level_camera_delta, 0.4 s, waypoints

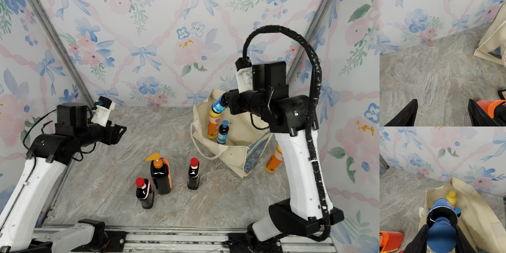R 141 400 458, -26 53 81, 95 0 31, 31. L -273 530 438, 30 59 75, 93 2 -38, 65. Camera 856, 0 77 64, 100 0 0

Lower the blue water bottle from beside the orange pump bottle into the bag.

R563647527447500472469 L500500500500500500499
